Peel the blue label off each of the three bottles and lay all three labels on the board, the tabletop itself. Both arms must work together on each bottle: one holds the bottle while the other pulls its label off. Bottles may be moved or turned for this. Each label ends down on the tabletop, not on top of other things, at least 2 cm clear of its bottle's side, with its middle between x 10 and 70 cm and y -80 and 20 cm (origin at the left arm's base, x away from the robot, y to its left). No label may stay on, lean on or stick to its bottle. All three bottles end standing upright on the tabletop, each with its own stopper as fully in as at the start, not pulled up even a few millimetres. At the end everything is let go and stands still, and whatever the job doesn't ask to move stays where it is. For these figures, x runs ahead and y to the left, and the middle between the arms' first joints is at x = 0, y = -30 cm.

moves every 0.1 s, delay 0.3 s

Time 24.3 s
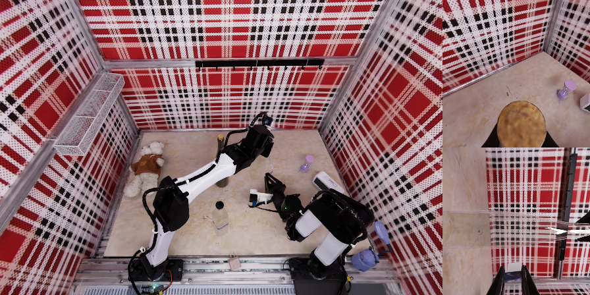C550 R547684368472501596499400501019 L544650393549542577584501446029

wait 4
R499505498497498498500 L500501500500500500540
R498508495495497498500 L500501499500500500540
R495514490490495496500 L500498501501500499534
R493521487486493494500 L501471513508496492500
R491528485483492493500 L491462506510495490500
R490534484480491491500 L484459496510495490500
R491538485480492491500 L476457485509494490500
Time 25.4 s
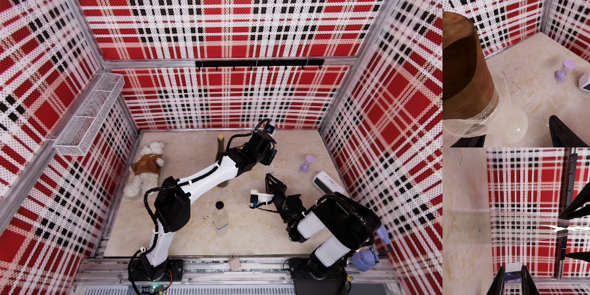C550 R546683366470504595499400504019 L544659388548554570581503442070

R492537485481492491500 L471450479510493490500
R493535486482493491500 L471440477512491488500
R495529489486494493500 L479435488514491486500
R494526488487494493500 L474434493514486486500
R494525488486493493500 L467440496514482487500
